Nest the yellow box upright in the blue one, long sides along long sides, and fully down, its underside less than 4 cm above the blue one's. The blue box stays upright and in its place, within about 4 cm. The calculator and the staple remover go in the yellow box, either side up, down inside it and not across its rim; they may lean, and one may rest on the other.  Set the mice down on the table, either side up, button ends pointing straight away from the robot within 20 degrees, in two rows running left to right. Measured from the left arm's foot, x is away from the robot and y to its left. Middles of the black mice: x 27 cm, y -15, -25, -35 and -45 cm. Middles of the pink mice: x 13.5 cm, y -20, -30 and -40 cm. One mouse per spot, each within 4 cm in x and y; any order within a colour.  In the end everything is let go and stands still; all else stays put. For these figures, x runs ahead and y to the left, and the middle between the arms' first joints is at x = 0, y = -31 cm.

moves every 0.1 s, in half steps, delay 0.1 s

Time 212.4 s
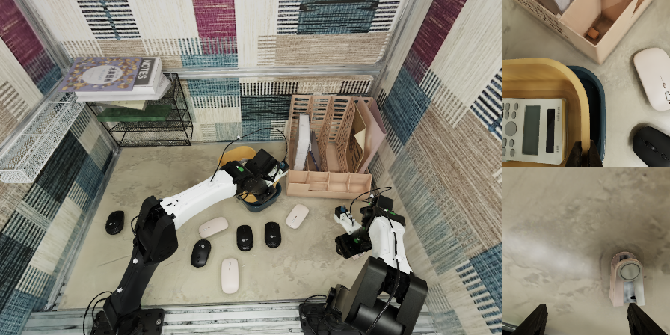C551 R577700329490598515593504537067 L513685373533585541556517419006

R531480523516482500500 L516474504506506490495
R527480522515486500500 L516472504505504488495
R524480520515488500500 L515474502506504490495
R522480519513490501500 L513474503504504491495
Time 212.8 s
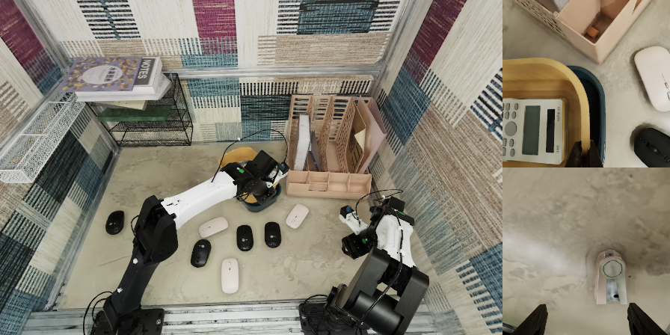C551 R582700330489598517591504542067 L513686374534584542556518419006

R522480519512490499500 L511476501504504491495
R521480517512490499500 L508478500502504493495
R517482516512492499500 L506484500503502495495
R512482515512494499500 L502492501
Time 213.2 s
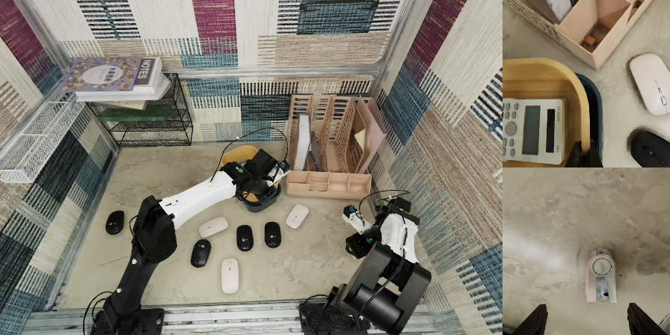C551 R585700330488598518590503544067 L514683374538583542555517418006

R507482517510494499500
R507482517511496501500 L500504500
R507482517511496501500 L498506501
R506482515510496499500 L498506501
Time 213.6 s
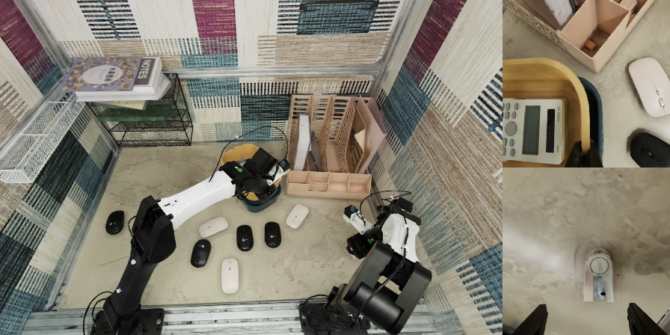C551 R585700330488598518589503545067 L515682374539582543555517418006

R503484512508498500500 L500504500
R500490508 L500504500
R499494504 L498504501
R501496502 L498504501
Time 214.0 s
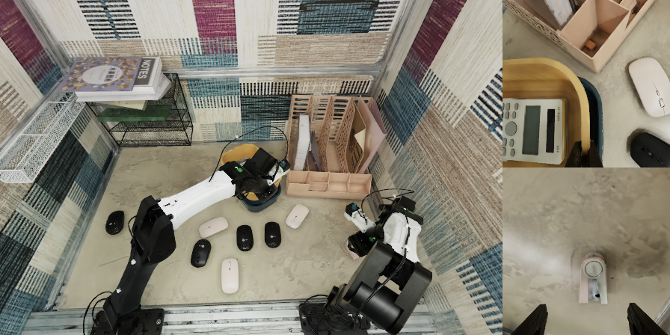C551 R586698332487597521589502546067 L515682374539582543555517418006

R502496499 L500504500
L500504500
L500504500
hold
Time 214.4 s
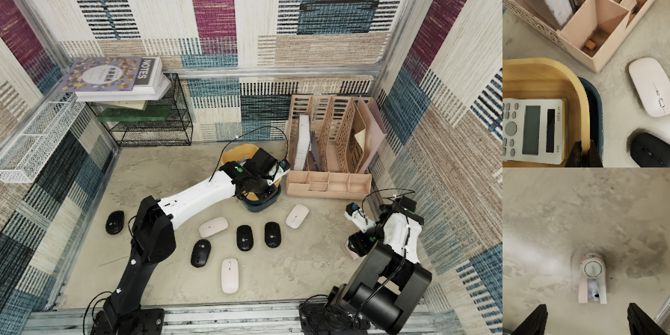C551 R586698332487597522589501546067 L515682374539582543555517418006

hold
hold
R505518505500494500500 L505506496501502502495
R513536509500488500500 L512508491503502503495
R511560509498490501500 L510516491
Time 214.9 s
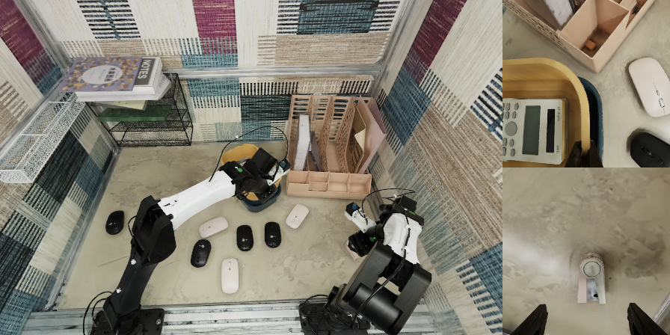C551 R586698332488597523588500547067 L515682374539582543555517418006

R505578505496494501500 L509522493
R498584499 L505532496
R498580499 L501536502
R500558500 L499538504
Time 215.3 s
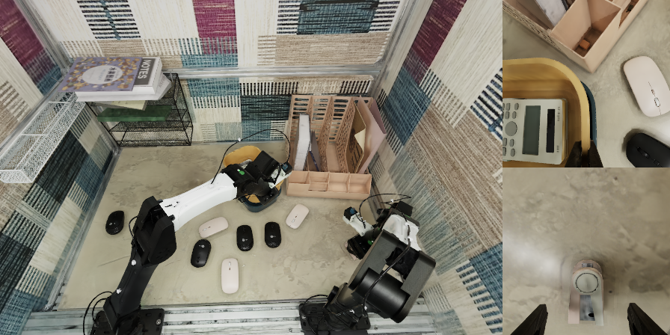C551 R587707333486597521587502549067 L516684372539582542554517417006

R502538501 L502536506
R500522500 L502536506
R497520497 L502538508
R493520491 L502540508
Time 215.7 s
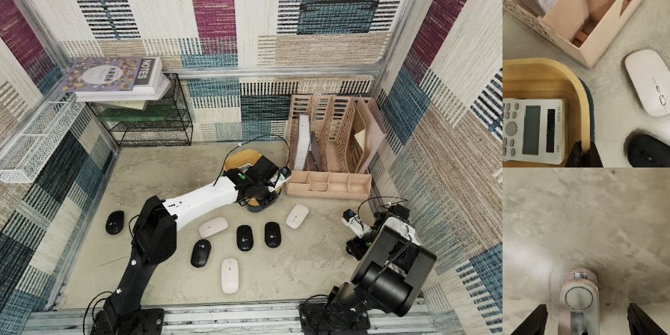C551 R589711334488596523587499549067 L516689372538582542554517417006

R491518488495498504500 L502540506
R490518486495498504500 L502540506
R491514488495498504500 L501540504
R494508493497500503460 L501532504
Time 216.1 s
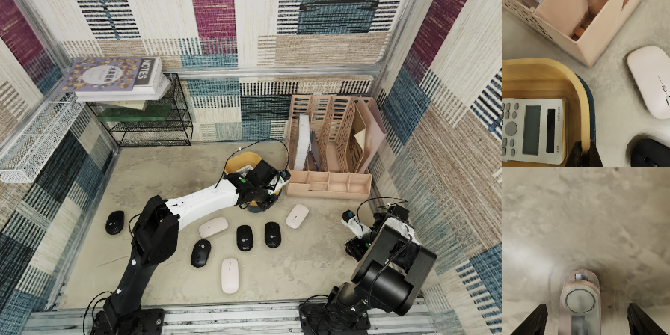C551 R588712334488597523587499550067 L516693372539582542554517418006

R497504497499500502460 L501526504
R497504497499500502460 L501520504
R497504497499500502467 L501520504
R495504497499500502468 L499520504
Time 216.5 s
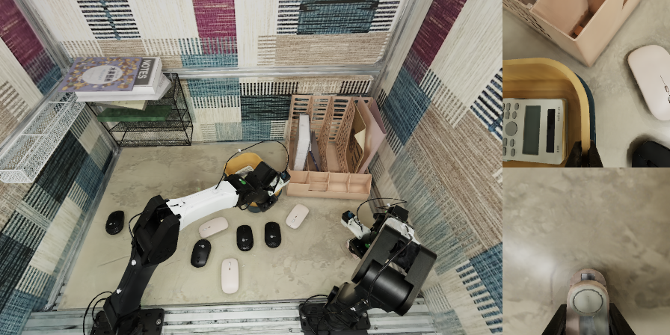C551 R588712333487597522587500550033 L516694372539582543554517418006

R495504497498500501468 L499520504
R495504497 L499520502
R497504497 L499518502
R497504497 L498516501499500504529
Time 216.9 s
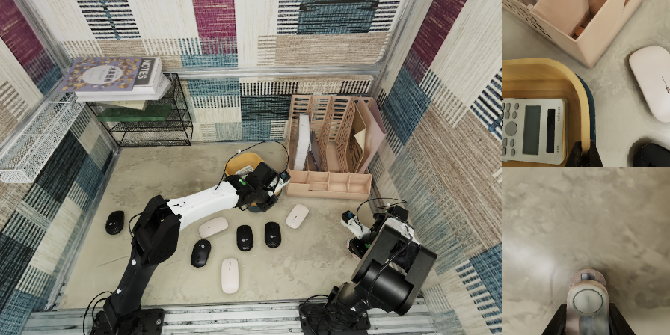C551 R588712333487597522587500550033 L516695372539581544554518418006

R497504497 L498514501499500502529
R497504497 L499516496497500503520
R497504497 L497520490493500504500
R497504497 L494522487491500505500
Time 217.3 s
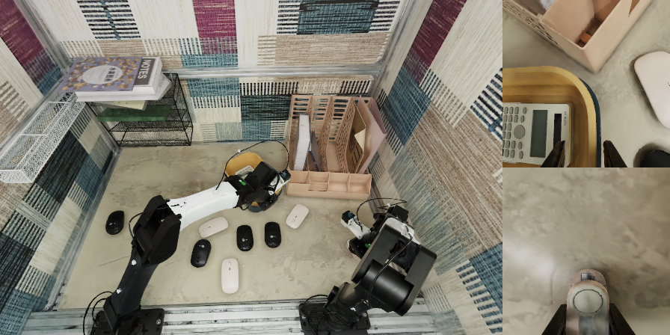C551 R588712333487597522587500550033 L516694374539579547555521419033

R499504496 L496520487491500505500
R497504497 L497514488492500502500
R497504497 L497506490494502502500
R499504496 L500500492
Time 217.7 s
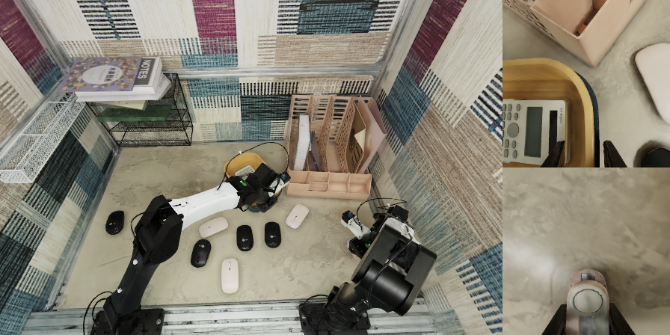C551 R588712333487597522587500550033 L516697374537581545554520419033

R499504496 L500498494
R499476496 L501468498
R497448497 L504438499
R499410498 L504412501
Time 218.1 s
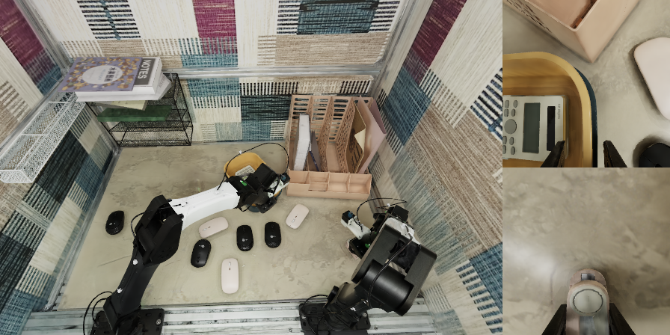C551 R588712333487597522587501550033 L515696373536582544554520418033

R505378503 L502400501
R508396508 L496414495
R502436499 L492426492
R493472489 L468464482491500507540
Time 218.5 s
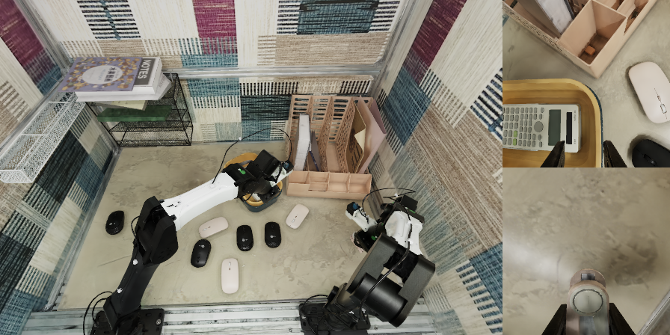C551 R589700335488597523587499550033 L517681374539580546554520418033

R496480493 L445500474486502510540
R502480499 L418530465481504515524
R505480503 L405516462485506512500
R508480506 L427478483494504502500
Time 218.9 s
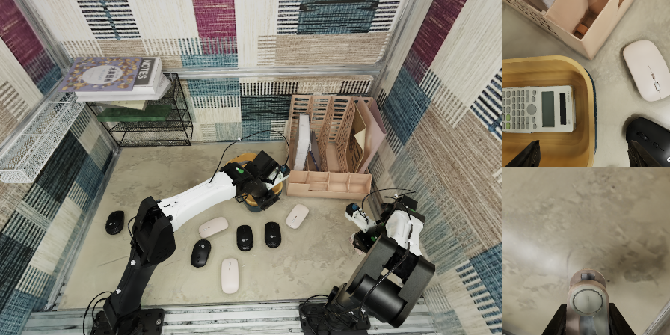C551 R587699333485597520587503550033 L511686369533587537552516416075

R508482508505500496490 L432462488499506498500
R508486506 L434468485499508498500
R505494503 L436484480496508501500
L431492482494508502500
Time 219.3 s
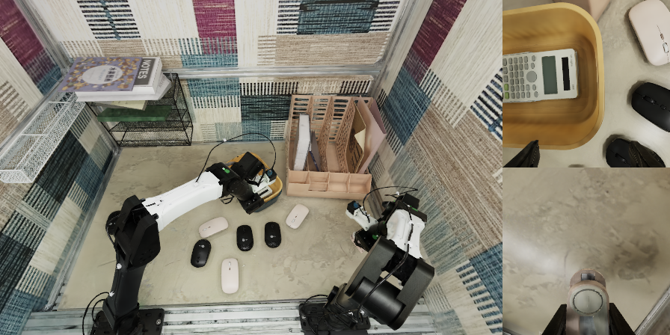C551 R588697333487597522587501550033 L499686365530590531550513414076

L428498480494508502500
L425500477492508502500
L425500477494510502500
L426502479494510502500
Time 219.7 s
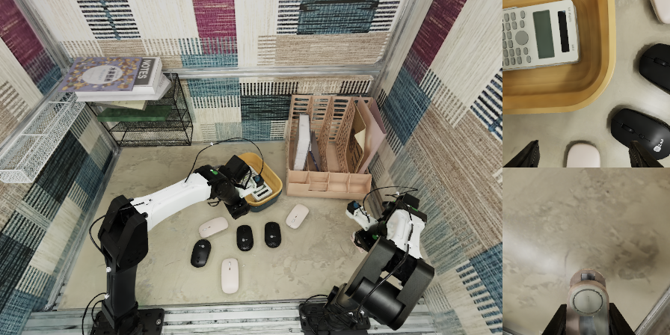C551 R588697333487597522587501550033 L487691362526593524548509413076

L427506475494510502500
L427508476492510502500
L432508477494512502500
L438506478494512500500
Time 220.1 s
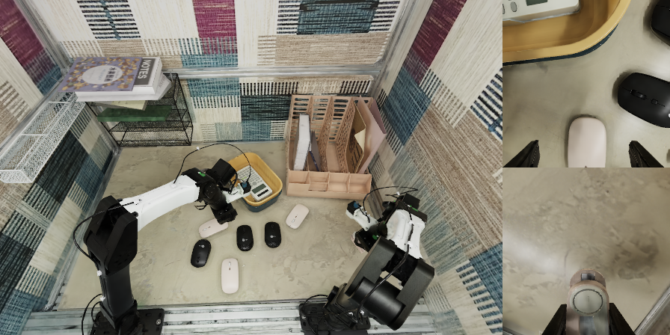C551 R588697333487597522587501550033 L476696358523596517546505411076

L451500480496510499500
L460496484498508499500
L467494486499508498500
L467494484499508498500
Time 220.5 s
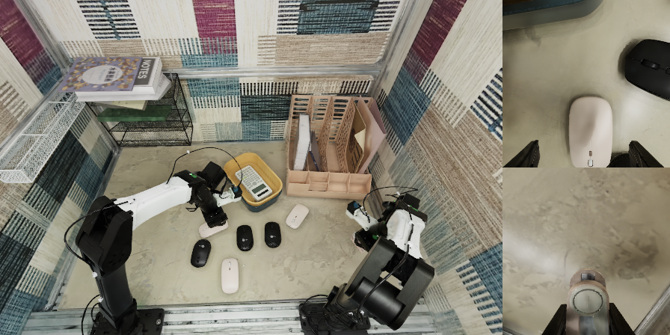C551 R588697333487597522586500550033 L469699356521597512543502410076

L470492488499506498500
L475488490501506498500
L477488492
L478488489501504496500
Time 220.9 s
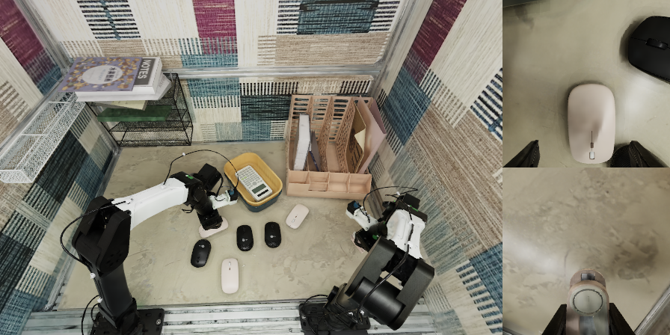C551 R588697333487597522586501550033 L464701355520598509542500409076

L479488491
L479488493501504496500
L486486494
L490482494
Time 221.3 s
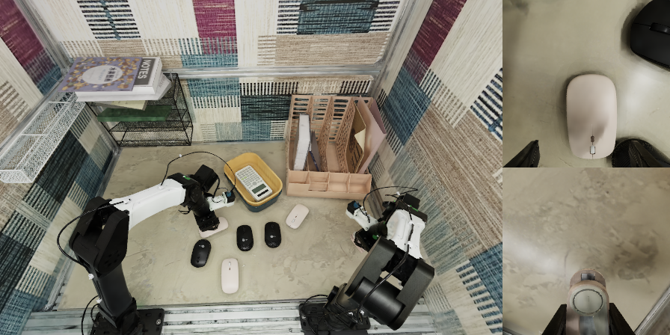C551 R588697333487597522586501550033 L462702353519598508541499409076

L492482494
L492482494
L494482493
L493480496
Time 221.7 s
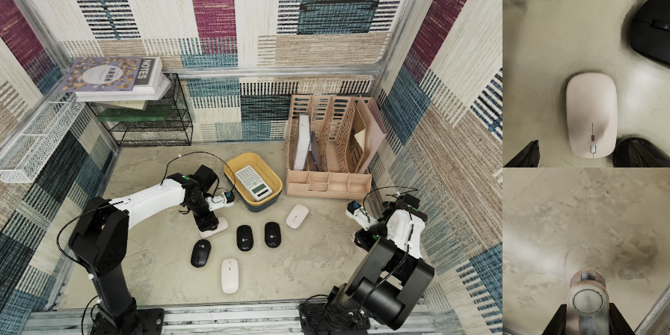C551 R588697333487597522586501550033 L461703353519598507540499408076

L495482497
L498490499
hold
L499506496
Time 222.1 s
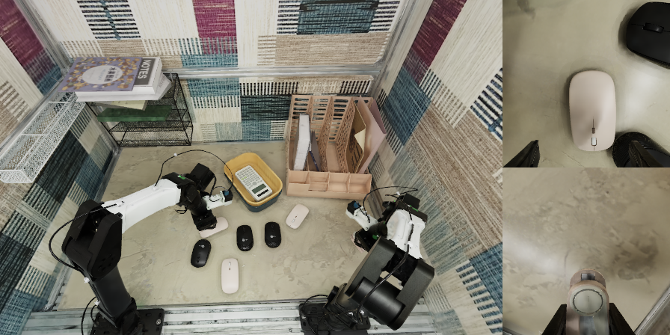C551 R588697333487597522586501550033 L461700353522597509540500408076

L499504498
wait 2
R480496512500496500490 L504516493499492502500
R463492525500494500490 L510530485499484502500
R449486535499492498490 L511552487499486502500
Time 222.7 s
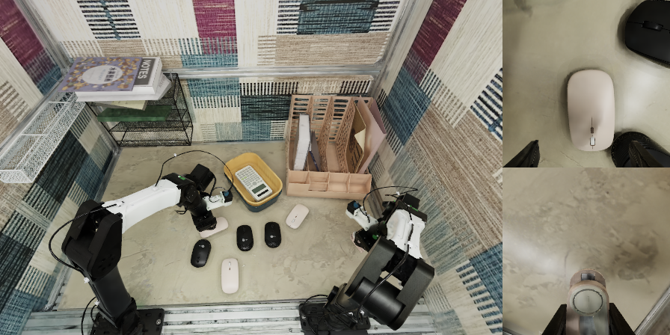C551 R587697334486597522586501551033 L460701352521597509540499409076

R446484538499494498490 L509564495502488501500
R447482535499498498490 L509566510504492501500
R449482533497500497490 L506570515504494501500
R449482533497500497490 L506556515504494501500
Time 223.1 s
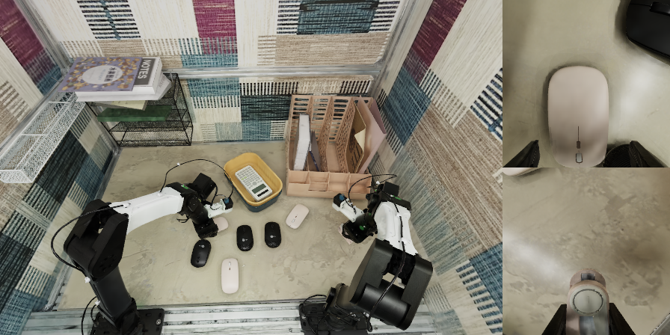C551 R577694341484596522581501558033 L461709349521597508544498410076

R449484535497500497490 L504538513504494501500
R447488533495500497490 L504518513504496501500
R445490534493500498490 L504512513505496503500
R444490536493500496490 L503512510
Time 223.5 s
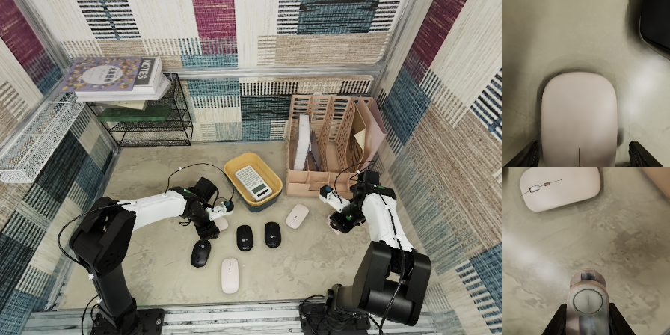C551 R567691347483596522578500562033 L461713350522597509544498410076

R442490539493500496490 L500512508
R439488542495498495490 L500510506
R437490542495498495490 L502508506
R458494528495500495490 L503504503
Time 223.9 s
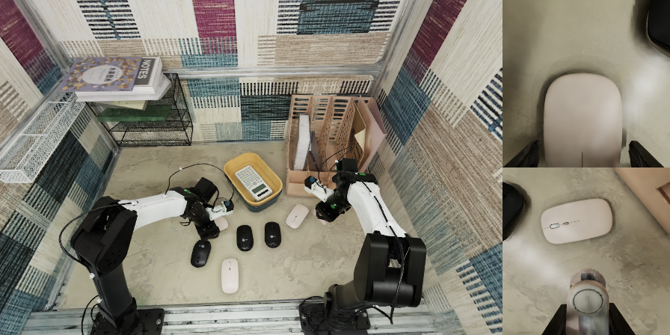C551 R556688355481596520574501567033 L461714351521597509545499411076

R458494528495500495490 L503502503502498501460
R452494530495500495490 L504500505502498499460
R451494532495498495490 L503502503500500500460
R444492536496496495490 L502500501500500500460
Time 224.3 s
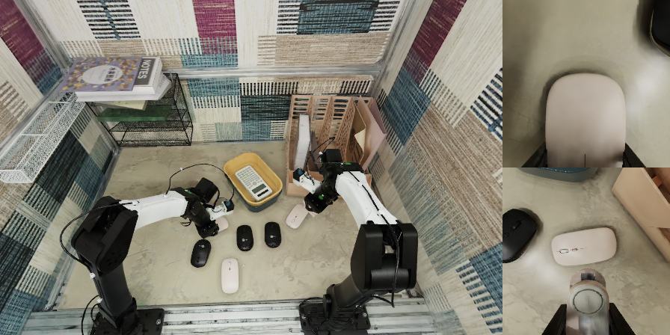C551 R547685361481596519571501570033 L461714351520597510546500411055

R446492536496496495490 L502500501500500500460
R442490539496496493490 L501500502500500500460
R437490542496496495490
R437492542494496493490
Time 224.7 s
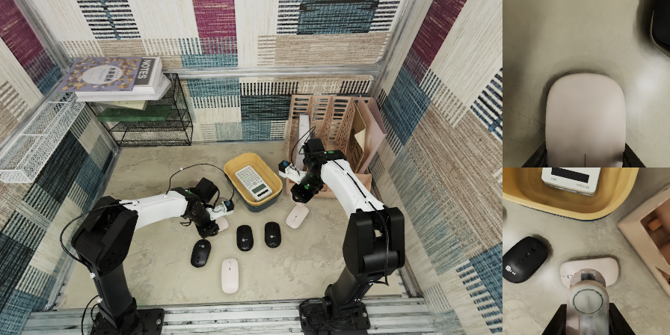C551 R536682368479596518567501574033 L461714351520597510546500411055

R446496536494496493490
R443502534494496493490
R441506535494494493490
R448510531496496493490
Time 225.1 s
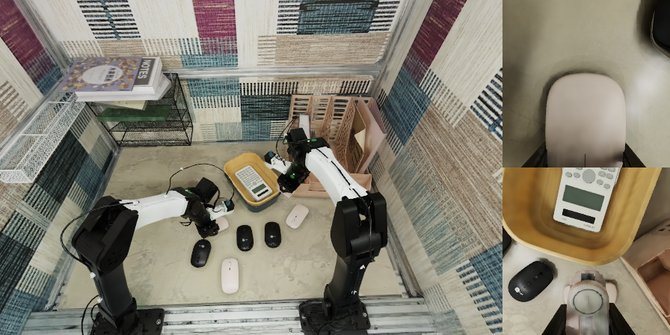C551 R526680376478596516563501577033 L461714351520597510546500411055

R445514534496494495490
R445518534496494493490
R453518532496496493490
R448524531496494493490 L500478500
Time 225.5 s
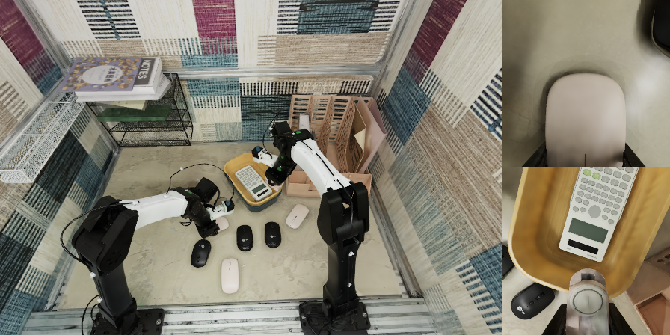C551 R516680383477596515559501581033 L461714351520597510546500411055

R446530529496494493490 L500458500
R459526524496496495490 L500458500
R462546521496496495490 L499438498
R467564517496496493490 L496422495
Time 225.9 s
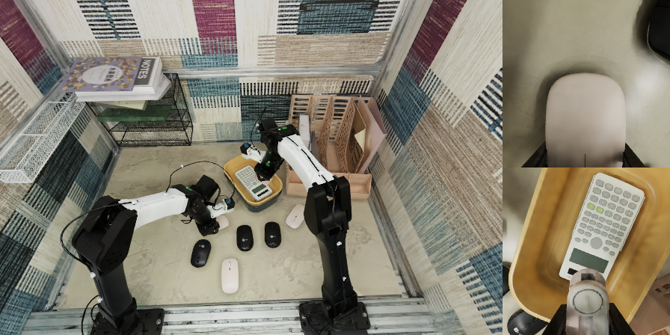C551 R507682389477596514555501583033 L462712352520598509546499411055

R465568522498498494490 L496412495
R472580518 L499424496
R483582513 L496446493
R492572510 L495468489
